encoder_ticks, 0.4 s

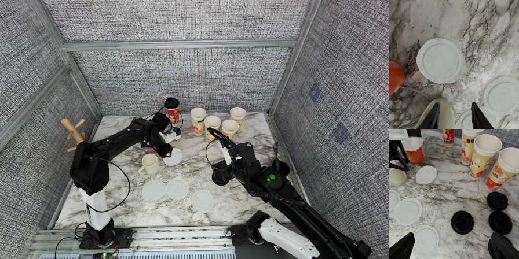R joints 36 44 48 -45 8 7, 218 -177 234, 69 32 -65, 42 -91 1, 93. L joints -30 110 90 -55 7 19, 350 76 118, 14 -23 -96, -77 -64 4, 39. Camera -170 -67 874, 66 0 -75, -2 -100 -2
2452,2552,2598,1538,2142,2124,93,1710,3297,3067,1417,2133,2259,39

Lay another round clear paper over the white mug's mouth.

2452,2552,2598,1538,2142,2124,93,1623,3221,2940,1469,2081,2157,40
